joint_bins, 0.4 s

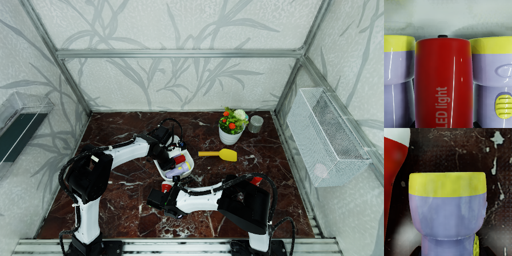R joints 70 107 61 -36 20 65, 171 -2 19, 36 0 -93, 6 -100 2, 46. L joints -31 116 80 -36 11 28, 358 41 42, 15 -32 -94, -89 -46 1, 40. Camera -119 -62 880, 64 0 -77, 0 -100 -1

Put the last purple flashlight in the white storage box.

128 128 127 129 127 127 0 128 129 129 127 129 129 152
